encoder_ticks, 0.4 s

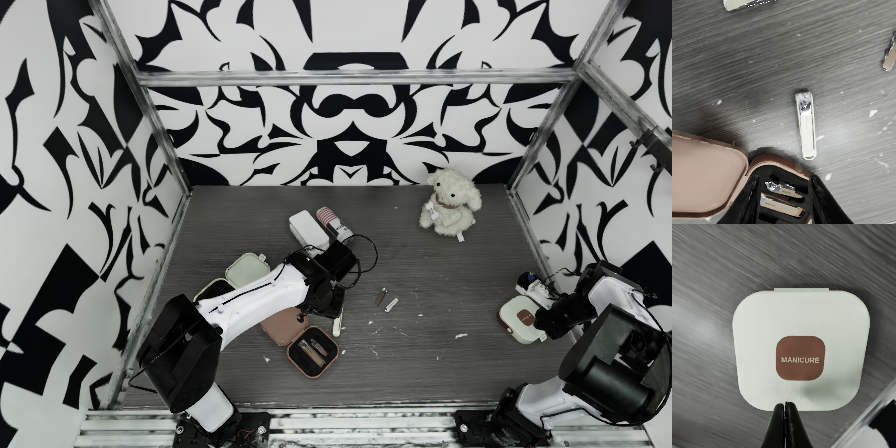R joints -40 86 54 -55 -10 -70, 216 -447 62, 15 9 -98, 52 -85 0, 0. L joints -43 93 68 -51 -5 -29, 250 85 96, 21 -9 -97, -26 -96 3, 32. Camera -122 67 885, 63 -1 -78, -1 -100 1
1593,3028,2657,1425,1939,1247,0,1560,3107,2821,1469,1988,1723,32

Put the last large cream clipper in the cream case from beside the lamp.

1593,3028,2657,1425,1940,1247,0,1498,3187,2848,1505,1934,1582,32
